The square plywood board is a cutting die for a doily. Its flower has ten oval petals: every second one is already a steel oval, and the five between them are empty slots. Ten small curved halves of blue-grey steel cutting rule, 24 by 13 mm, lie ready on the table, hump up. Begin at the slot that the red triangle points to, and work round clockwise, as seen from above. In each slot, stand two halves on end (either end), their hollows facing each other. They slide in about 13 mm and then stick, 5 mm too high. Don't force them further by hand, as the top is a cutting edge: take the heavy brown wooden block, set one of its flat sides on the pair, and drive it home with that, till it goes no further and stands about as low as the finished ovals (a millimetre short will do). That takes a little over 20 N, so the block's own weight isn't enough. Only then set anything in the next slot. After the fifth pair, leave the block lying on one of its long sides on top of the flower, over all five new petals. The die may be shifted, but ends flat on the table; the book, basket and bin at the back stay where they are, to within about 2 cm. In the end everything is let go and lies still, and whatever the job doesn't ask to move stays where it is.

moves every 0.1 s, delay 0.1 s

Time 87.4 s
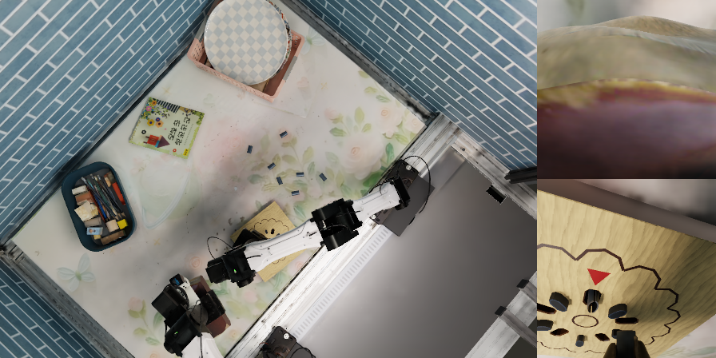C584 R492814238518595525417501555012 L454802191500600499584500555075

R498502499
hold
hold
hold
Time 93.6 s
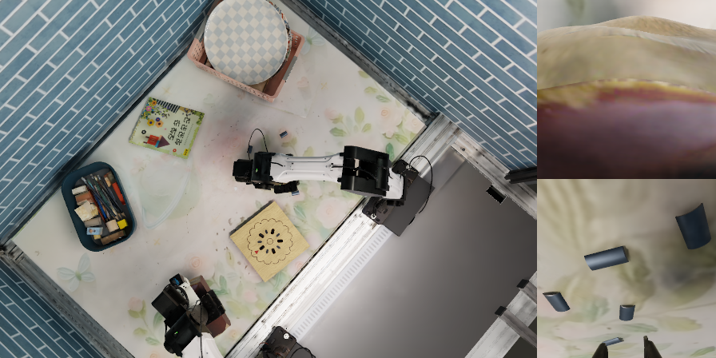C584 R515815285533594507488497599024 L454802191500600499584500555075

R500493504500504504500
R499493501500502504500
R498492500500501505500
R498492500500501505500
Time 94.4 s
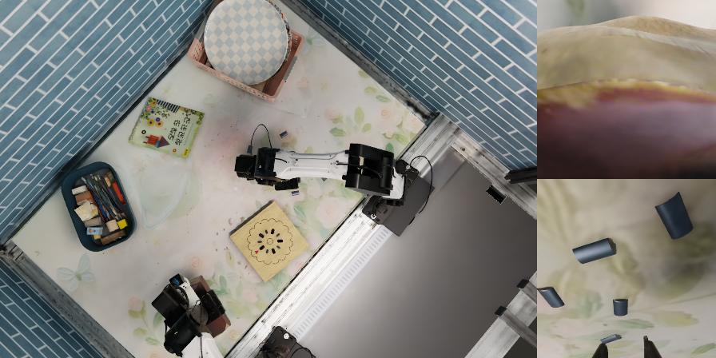C584 R515813286530595506491497600024 L454802191500600499584500555075

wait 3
R503509500499501496500
R506517499498503493500
R509524499498503490500
R511530498498502487500
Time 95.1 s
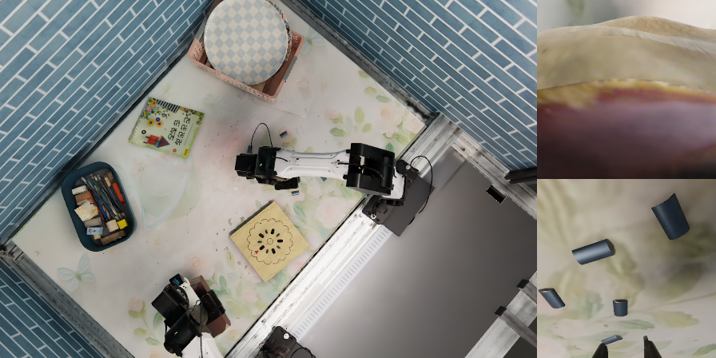C584 R515814286531595504493498600024 L454802191500600499584500555075

R511528498498500488500
R509523498499500490500
R507517499499500492500
R507515499499500493500
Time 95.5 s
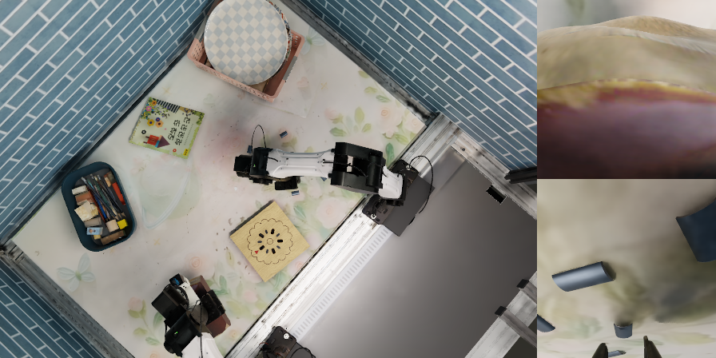C584 R518820286539592503495499600024 L454802191500600499584500555075

R506514499499500493500
R506513499499500494500
R505510499499500495500
R504508499499499495500
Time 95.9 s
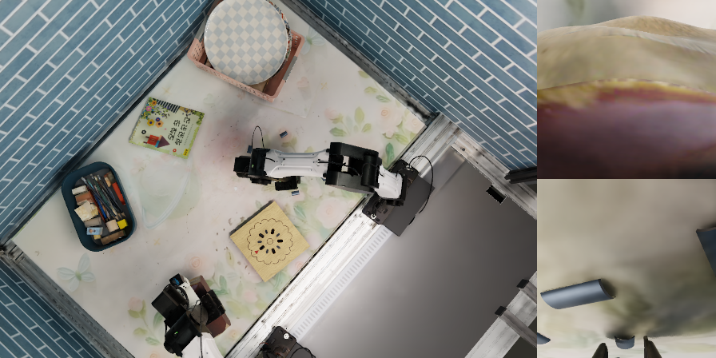C584 R519822286542591502495500600024 L454802191500600499584500555075

R504508499499499496495
R504508499499499496495
R504507499499499496495
R504506499500500496495
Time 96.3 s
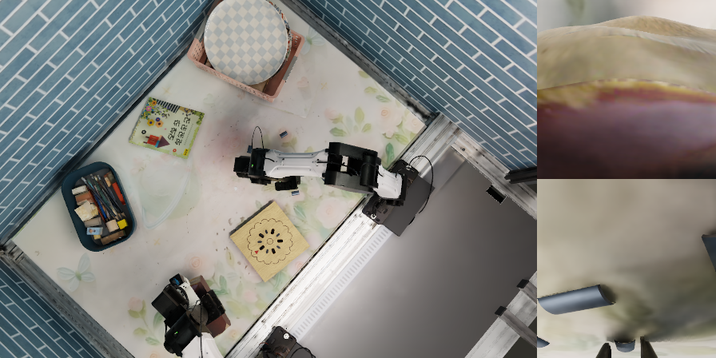C584 R519823285543590502495500600019 L454802191500600499584500555075

R502503500500500497495
R502502499500500498495
R501502499499500499495
R501502499499500499495
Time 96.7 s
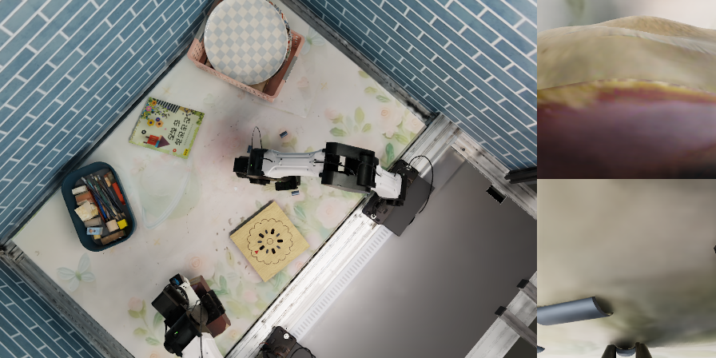C584 R520824286545589502494500600013 L454802191500600499584500555075

R501502498499500499495
R501502499499500500495
R501502499499500500495
R495490499500500505508
